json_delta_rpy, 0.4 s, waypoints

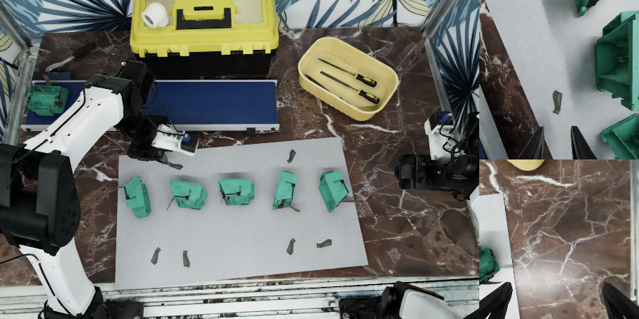R 272 -377 139, 38 -2 -93, -3 -100 0, 92. L 350 169 71, -8 -30 -95, -96 27 0, 30. Camera -4 6 871, 39 -1 -92, -2 -100 0

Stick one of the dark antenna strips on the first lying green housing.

{"right": {"position": {"x": 10.0, "y": 0.6, "z": 9.9}, "rotation": {"roll": -0.1, "pitch": -3.4, "yaw": 1.3}, "grip": 1.00}, "left": {"position": {"x": -0.2, "y": -8.8, "z": -22.2}, "rotation": {"roll": 0.2, "pitch": 0.6, "yaw": -4.3}, "grip": 0.31}}
